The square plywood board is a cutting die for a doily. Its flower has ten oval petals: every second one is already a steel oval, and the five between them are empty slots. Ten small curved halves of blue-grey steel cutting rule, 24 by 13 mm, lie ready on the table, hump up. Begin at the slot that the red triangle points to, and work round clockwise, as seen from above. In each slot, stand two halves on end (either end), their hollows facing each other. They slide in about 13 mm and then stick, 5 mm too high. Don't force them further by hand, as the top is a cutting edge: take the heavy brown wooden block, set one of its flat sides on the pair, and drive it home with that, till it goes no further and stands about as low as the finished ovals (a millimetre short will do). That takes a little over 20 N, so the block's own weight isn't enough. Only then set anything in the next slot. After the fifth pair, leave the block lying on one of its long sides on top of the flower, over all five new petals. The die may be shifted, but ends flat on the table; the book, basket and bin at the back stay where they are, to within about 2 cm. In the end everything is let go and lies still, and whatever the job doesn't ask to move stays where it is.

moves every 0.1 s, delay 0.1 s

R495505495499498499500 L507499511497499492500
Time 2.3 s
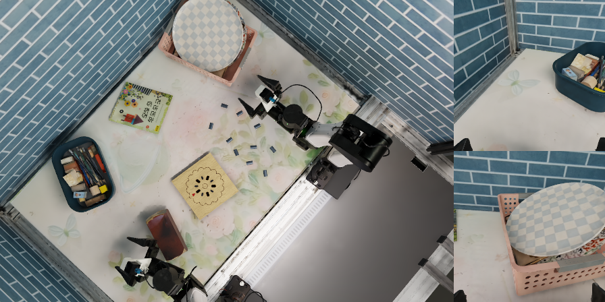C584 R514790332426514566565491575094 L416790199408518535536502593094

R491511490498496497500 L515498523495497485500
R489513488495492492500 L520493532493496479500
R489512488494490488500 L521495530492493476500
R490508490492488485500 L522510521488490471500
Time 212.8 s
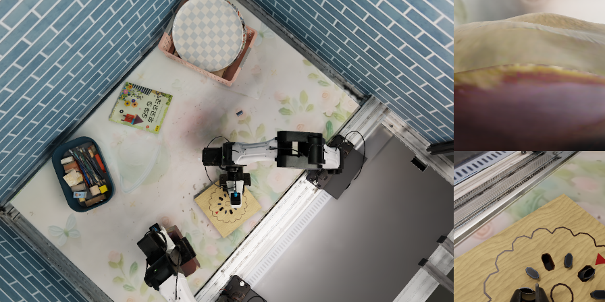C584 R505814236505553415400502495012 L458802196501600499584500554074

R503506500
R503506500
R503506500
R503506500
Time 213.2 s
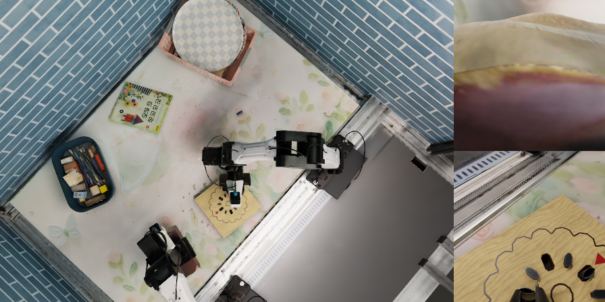C584 R505814236505552415400503496012 L458802196501600499584500554074

R503506500
R503505500
R503505501
R503505501
R503505501
R502504500
R502504500
R502504500
R502504501
R502504501
R502504501
R502504501
R502504501
R502504501
R502504501
R502500502501501500500
R501497503
R501497503
R501497503
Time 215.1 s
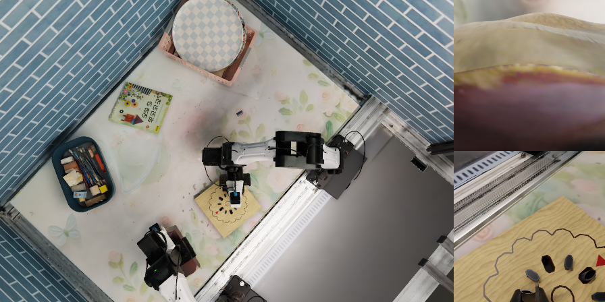C584 R506814235505551414400503496012 L458802196501600499584500554074

R501497503
R501497503
R501497503
R501498503
R501498503
R501498503
R501498503
R501498503
R501498502
R501498501
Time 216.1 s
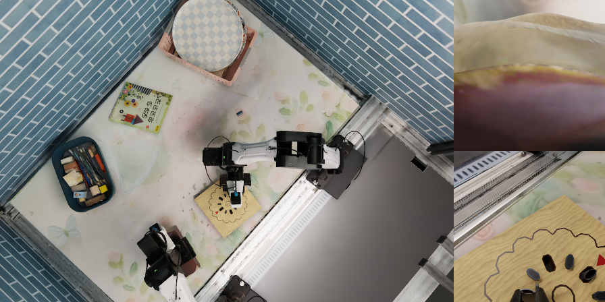C584 R506814235505552415400502495012 L458802196501600499584500554074

R501498500
R500498500
R500498500
R500498500
R500498500
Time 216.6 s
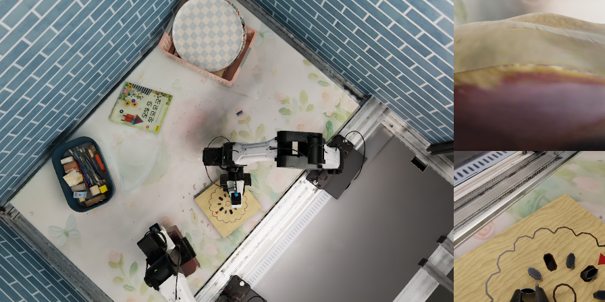C584 R506814236506553415400503495012 L458802196501600499584500554074

R499498500
R499498500
R499498500
hold
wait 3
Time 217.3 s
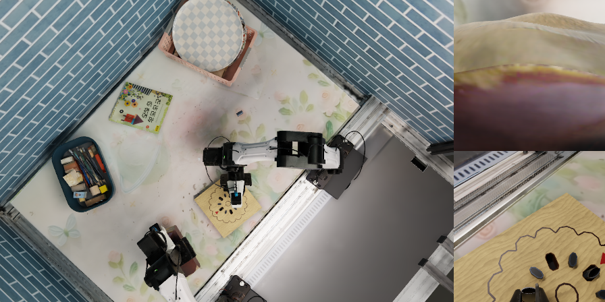C584 R506814236506553415400504495012 L458802196501600499584500554074

hold
hold
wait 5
R498499499
R497499499
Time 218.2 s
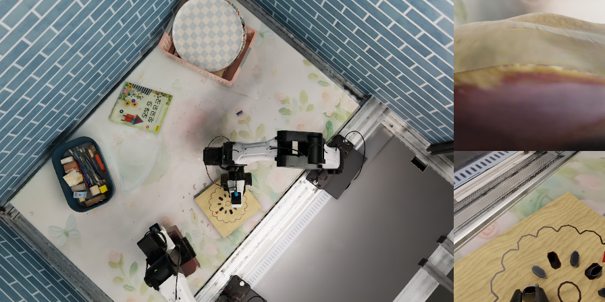C584 R507814236506553415400505496012 L458802196501600499584500554074

R497499499
R497499499
R497499499
R497499499
R497499499
R497499499
R497499499
R497499499
R497499499
R498499499
R498499499
R498499499
R497499498
R497499497500499503500
R496499498
R496499499
R497499499
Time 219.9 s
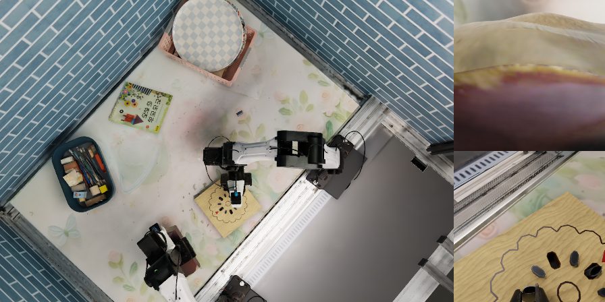C584 R507814236506553415400505496012 L458802196501600499584500554074

R498499499
R498499499
R498499499
hold
hold
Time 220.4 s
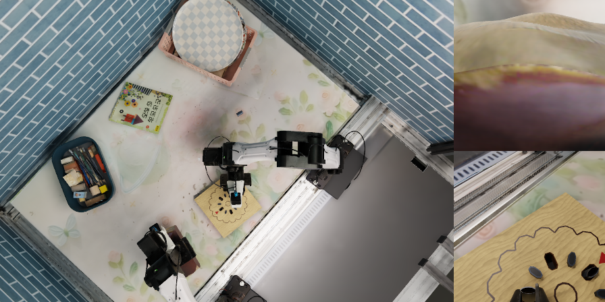C584 R506814236506553415400504496012 L458802196501600499584500554074

hold
hold
hold
hold
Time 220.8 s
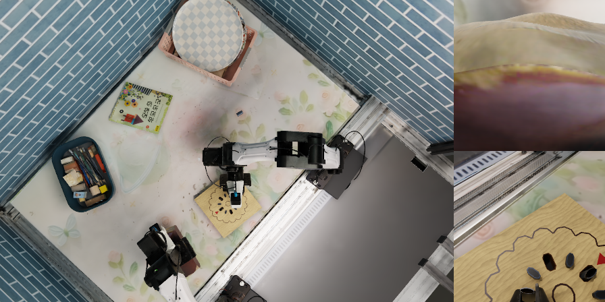C584 R506814235505553415400503495012 L458802196501600499584500554074

hold
R500500500
R500501500
R501502500500500499500
R501503500
R502505500500500498500
R502506500
R502506500
R502506500
R502506500
R502506500
R502506500
R502506500
R502505500
R502505500
R502505500
R502505500
R502505500
R502505500
R502505500
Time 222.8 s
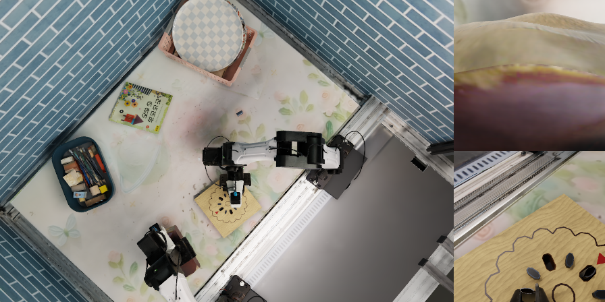C584 R506814235505552415400503496012 L458802196501600499584500554074

R501501501
R500497502501500500500
R500497502
R500498502
R500498501
R500498501
R500497501
R500498502
R500498501
R500498501
R501498501
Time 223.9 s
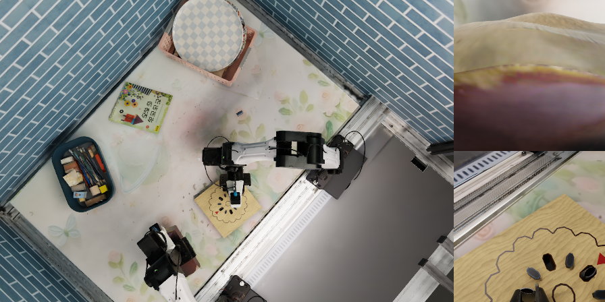C584 R506814235506552415400504496012 L458802196501600499584500554074

R500498501
R501498500
R501498500
R501498500
R501498500
R501498500
R501498500
R501498500
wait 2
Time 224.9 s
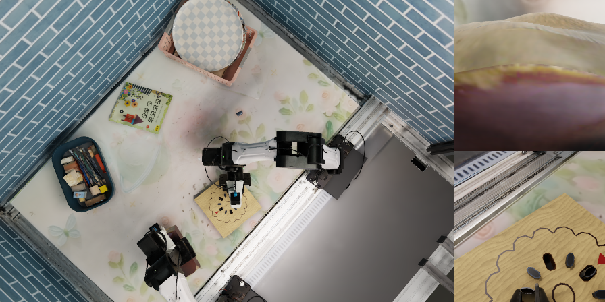C584 R506814236506553415400503495012 L458802196501600499584500554074

hold
hold
R501498499
hold
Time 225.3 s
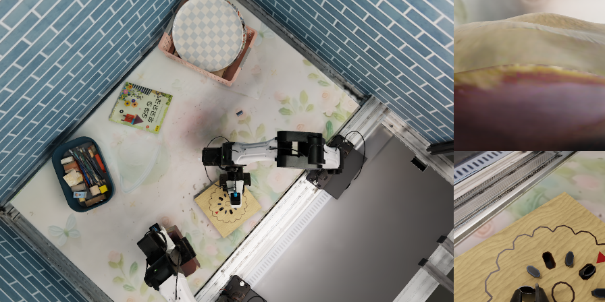C584 R506814236506554416400503495012 L458802196501600499584500554074

hold
hold
hold
hold
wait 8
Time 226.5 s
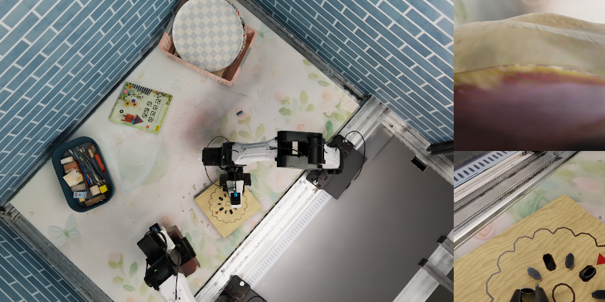C584 R506814236506553415400503495012 L458802196501600499584500554074

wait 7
R499501500
hold
R499502500
R499503500500500499500
R499504500
R500506500
R500507500500500498500
R501508500
R501508500
R501508500
R501508500
R501508500
R501508500
R500507500
R500505500
R500504500
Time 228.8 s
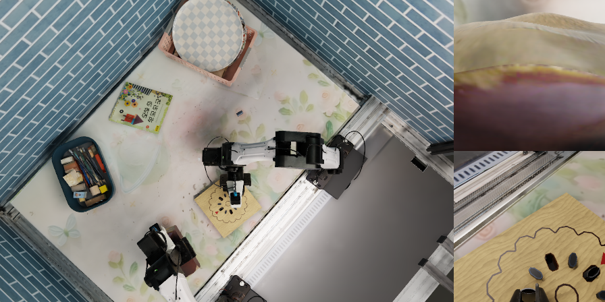C584 R506815235507552415400505495012 L458802196501600499584500554074

hold
hold
hold
hold
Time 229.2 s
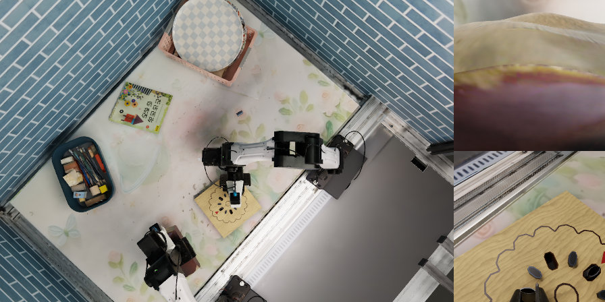C584 R506815235507552415400505495012 L458802196501600499584500554074

R500500501501500499514
R500500501501500499512
R500500500501500499507
hold
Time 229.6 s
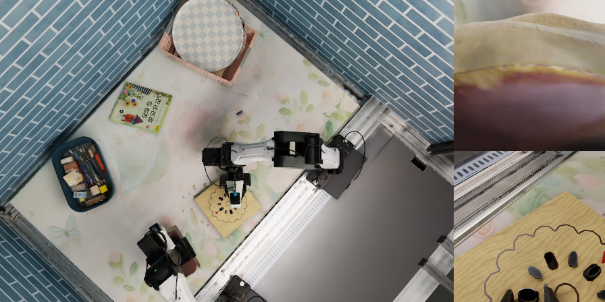C584 R506816235507552415400505495024 L458802196501600499584500554074

hold
hold
R499496504500502500500
R499492507500503501500
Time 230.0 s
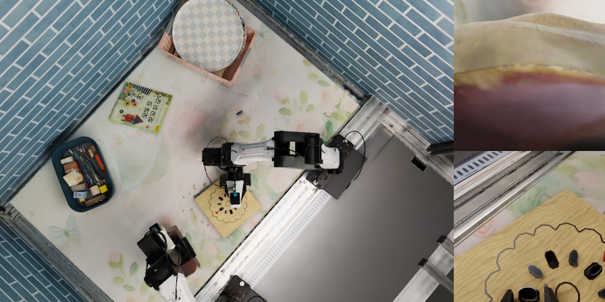C584 R506816236507553415400506495024 L458802196501600499584500554074

R499487511500504503500
R499482515500505505500
R500482511500504505500
R499485506500502505500
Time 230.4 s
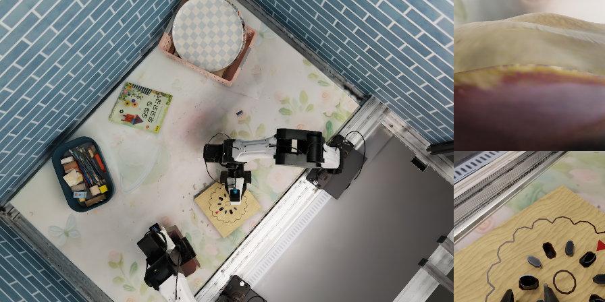C584 R506814238503553415400505499024 L458802196501600499584500554074

R500490502500500503500
R500493501
R500493501
R499493501500500503500
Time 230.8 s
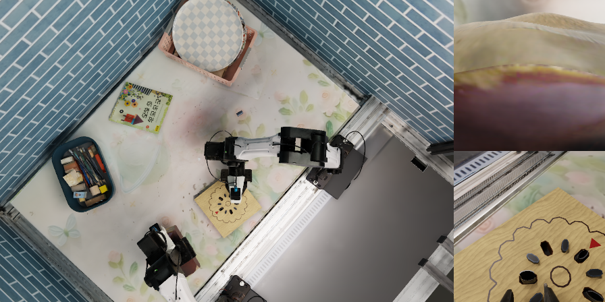C584 R506813239502553415400504500024 L458802196501600499584500554074

R499493501500500503500
R499494501500500503500
R500496501
hold
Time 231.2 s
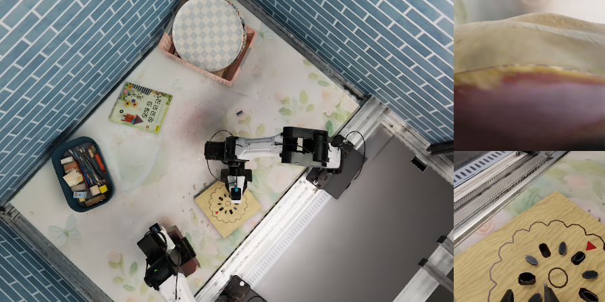C584 R505811239501553415400502500024 L458802196501600499584500554074

hold
hold
hold
hold
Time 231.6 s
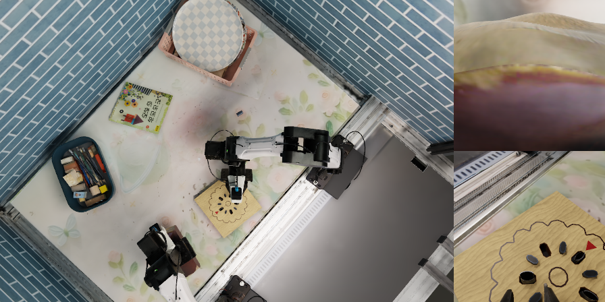C584 R506811239501553415400502500024 L458802196501600499584500554074

hold
R500497510500505501500 L512500510501500500490
R501494520500509502500 L524500519
R500493518500508503500 L522500517
R497494522500510503500 L526500521503498500490
R497498525500512502500 L527500522503495500490
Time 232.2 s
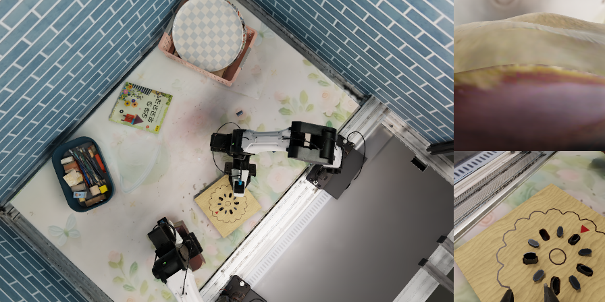C584 R507810245494553416400500508024 L464802201500600499586500551074

R500500530499515500500 L530500525503495502490
R499499535499517500500 L534500529503496501490
R497498535499517501500 L534500530504495501490
R497498533499516502500 L531500530503494500490
